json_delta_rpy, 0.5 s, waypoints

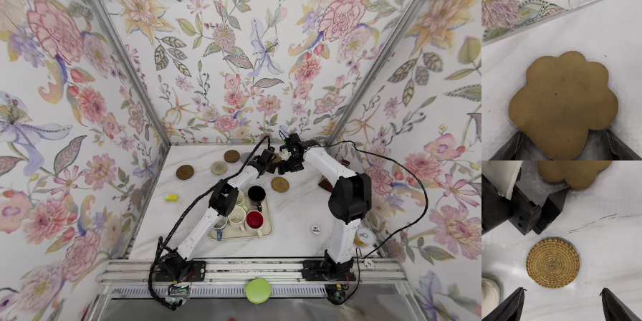R 434 -189 112, 22 6 -97, 26 -96 0, 78. L 569 -124 13, 67 -41 -62, -52 -86 0, 77. Camera -62 60 793, 64 0 -77, 0 -100 0

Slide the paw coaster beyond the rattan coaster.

{"right": {"position": {"x": 0.3, "y": 0.1, "z": 0.3}, "rotation": {"roll": 0.0, "pitch": 0.0, "yaw": 0.1}}, "left": {"position": {"x": -9.3, "y": 13.2, "z": 37.6}, "rotation": {"roll": 0.3, "pitch": 0.0, "yaw": 1.1}}}
